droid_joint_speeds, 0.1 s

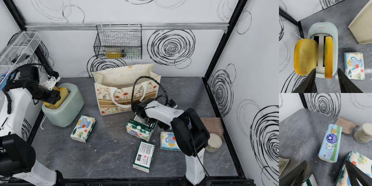R joints 36 111 78 -70 54 105, 334 -225 125, 38 -73 -57, -89 -47 0, 84. L joints 12 92 91 -59 7 30, 388 373 239, 51 -1 -86, -28 -95 -15, 51. Camera -127 -51 879, 64 -1 -77, -1 -100 1

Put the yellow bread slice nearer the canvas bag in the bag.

[0.00, 0.00, 0.00, 0.00, 0.00, 0.00, 0.11, -0.02, 0.09, -0.23, 0.34, -0.01, -0.01, 0.47]
